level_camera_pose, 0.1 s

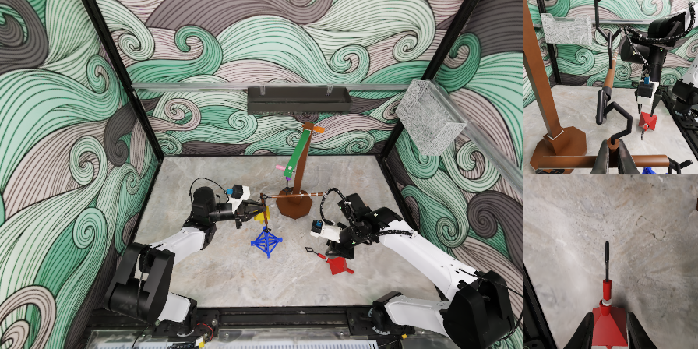R 231 766 334, -38 92 7, 31 6 95, 31. L 5 642 416, 99 1 14, 14 0 -99, 10. Camera 876, 0 76 65, 100 -1 0
R558692333462592507531506595031 L501660354599501514514500401010

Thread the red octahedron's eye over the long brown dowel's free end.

R558692332463593504532509594032 L501660354599501514514500401000
